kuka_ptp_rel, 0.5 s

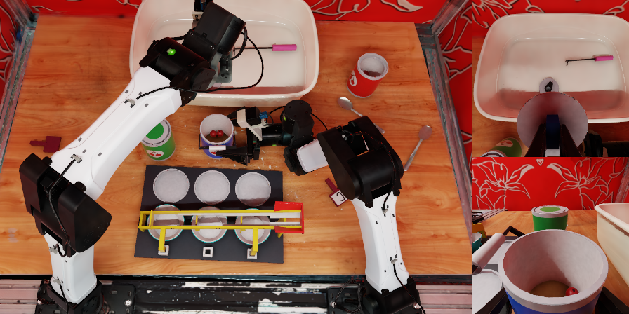R joints 24 140 64 68 -69 -6, 368 32 47, -5 100 -4, 100 5 -1, 76. L joints -35 116 115 -53 -22 -28, 456 61 226, 67 0 -74, 1 -100 1, 12. Camera -12 18 860, 38 -3 -93, 1 -100 3

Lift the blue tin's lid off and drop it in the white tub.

R: GRIP(34.9)
L: PTP_REL {A1 2.80, A2 5.96, A3 -1.58, A4 8.25, A5 1.64, A6 2.12}
L: GRIP(0.0)
